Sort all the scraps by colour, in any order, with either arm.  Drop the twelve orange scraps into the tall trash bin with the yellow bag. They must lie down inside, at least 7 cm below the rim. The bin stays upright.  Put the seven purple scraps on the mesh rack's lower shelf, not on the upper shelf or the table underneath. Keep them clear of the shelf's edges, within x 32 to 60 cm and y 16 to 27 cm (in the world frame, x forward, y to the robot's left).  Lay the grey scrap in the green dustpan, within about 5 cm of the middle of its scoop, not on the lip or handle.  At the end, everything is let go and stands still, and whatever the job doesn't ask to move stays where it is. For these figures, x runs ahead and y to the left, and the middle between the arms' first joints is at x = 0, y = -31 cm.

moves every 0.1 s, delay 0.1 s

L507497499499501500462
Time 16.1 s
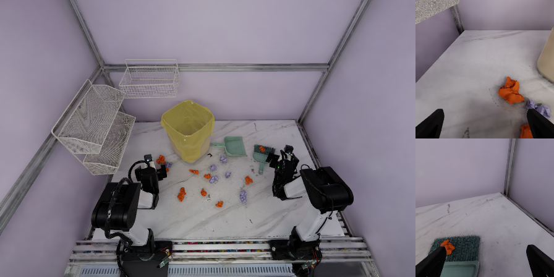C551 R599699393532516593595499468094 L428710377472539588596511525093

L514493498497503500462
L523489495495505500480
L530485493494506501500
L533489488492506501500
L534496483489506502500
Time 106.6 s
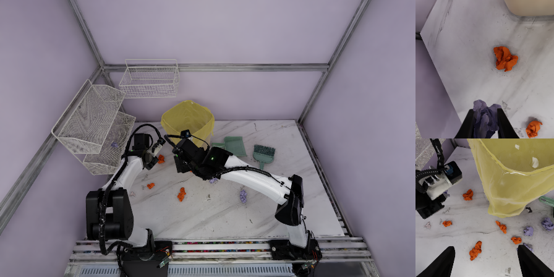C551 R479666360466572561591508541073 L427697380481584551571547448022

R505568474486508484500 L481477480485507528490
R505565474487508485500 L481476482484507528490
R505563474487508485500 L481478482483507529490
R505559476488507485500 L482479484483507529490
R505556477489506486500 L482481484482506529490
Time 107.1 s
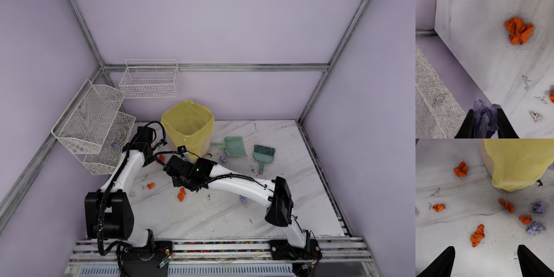C551 R477684351477582553594505533073 L422687377460581543549559435022

R505550479490505487500 L482479484483506529490
R504546480490504488500 L483475485484507529490
R503541482491503489500 L485472485484507529490
R504539483491503489500 L486470486484507530490
R506537484492502489500 L486469487484507530490
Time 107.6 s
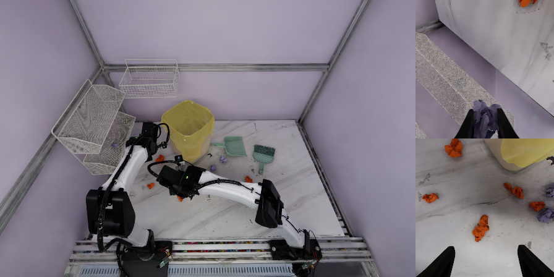C551 R474694346483586548596503528073 L418679376440571537523560423022

R506535485493502489500 L486469487483506530490
R506533486493501489500 L484469488482504530490
R506532486494501490500 L483469489481503530490
R506532486494501490500 L479473491479501530490
R506533486494501489500 L476477491477499529490
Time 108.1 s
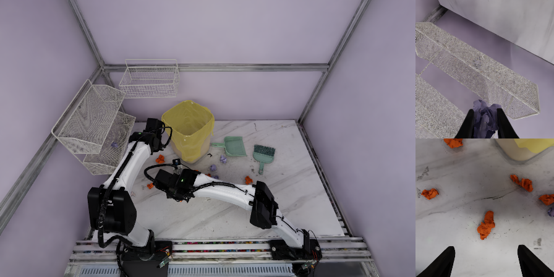C551 R471698343484588545596504526073 L414668375424556533500551414022

R505534487494501489500 L468485496475497527490
R505534488494500489500 L461492499474495526490
R509531488494500489500 L456502501475494522490
R512528490495500489500 L455507503478494517490
R513526491495500489500 L458509506480494514490
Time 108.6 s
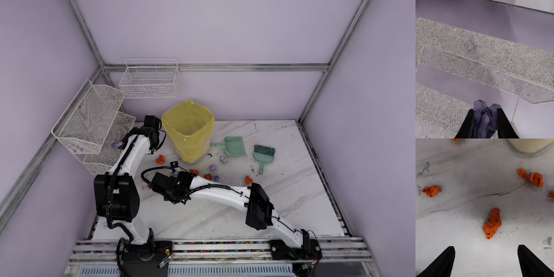C551 R468701342484589544597505525073 L403668378411543518492525403021

R513525491496500489500 L471503505486496510490
R513525491496500489500 L475506505488497504490
R513526491496499489500 L479508503489498500490
R512523492496499490500 L478511503489498497490
R510516494497500492500 L480515501489499495490
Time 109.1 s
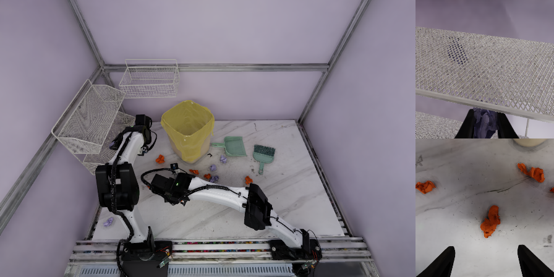C551 R469704340488590542597502525073 L391673381409541508496511401021

R508507497498500495500 L488513500491500495490
R504501499 L493512498492500492490
R501497500 L495511498493500490490
R499496501 L495512496492500489490
R498497501 L496514493491500488490
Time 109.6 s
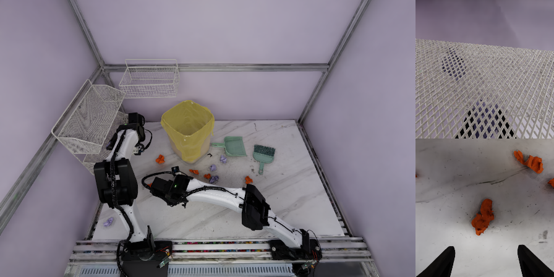C551 R472708339494592540597496525073 L385677383413549506498508400021

R498497501 L499513491491500491490
L501513490491500489490
L502514489491500486490
L501515489492499483490
L501513488492499486490
